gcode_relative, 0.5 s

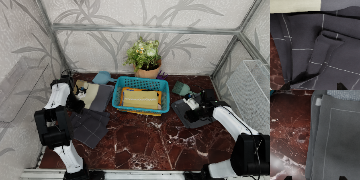R 325 -269 99, 35 19 -92, 49 -87 1, 57. L 329 394 109, 1 1 -100, -31 -95 -1, 56. Camera -126 67 891, 62 -1 -78, 1 -100 2

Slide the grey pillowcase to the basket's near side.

T1 G91 G1 X0.2 Y-0.4 Z-0.4 A0.1 B0.1 C0.1 S57.9
T2 G91 G1 X-0.6 Y-0.6 Z0.8 A-0.1 B0.1 C0.2 S56.6
